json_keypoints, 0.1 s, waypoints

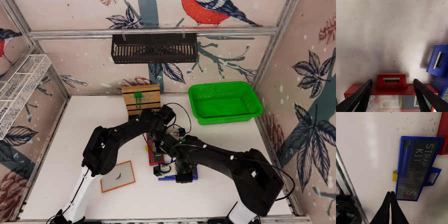R 186 -115 68, -5 0 -100, 100 3 -5, 0. L 368 -44 26, 2 -22 -97, -99 -14 1, 82. Camera -116 -58 876, 63 0 -77, -2 -100 -1
{"right": {"points": [191.2, -114.5, 187.7, 175.8, -115.0, 68.3, 195.8, -114.4, 67.4]}, "left": {"points": [364.9, -17.1, 143.3, 317.3, -51.2, 26.8, 418.3, -36.7, 25.9]}}

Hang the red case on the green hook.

{"right": {"points": [191.5, -114.1, 187.5, 175.6, -115.0, 68.1, 195.6, -114.5, 67.1]}, "left": {"points": [367.4, -19.9, 131.1, 319.4, -54.5, 14.5, 422.3, -39.1, 14.0]}}
